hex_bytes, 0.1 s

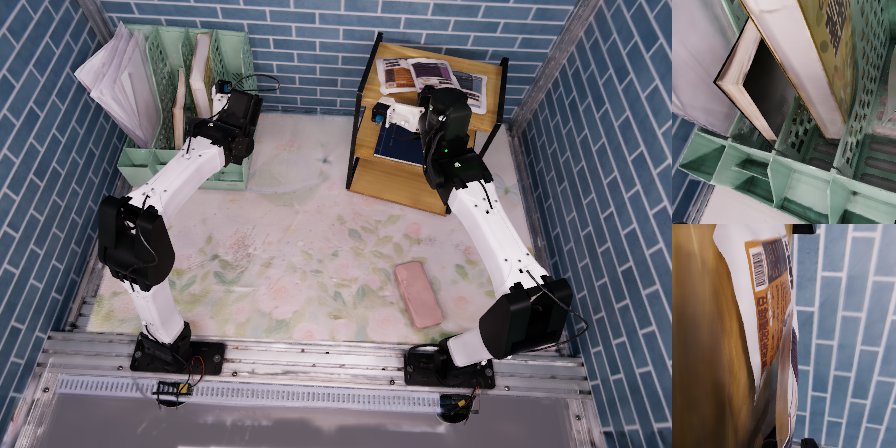R 199 580 623, 4 20 98, -1 -98 20, 10. L -273 729 647, -53 54 66, 84 44 32, 88. Camera 959, 2 87 48, 100 -3 0

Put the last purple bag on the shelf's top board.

803816811878801801C98800800800800800800002
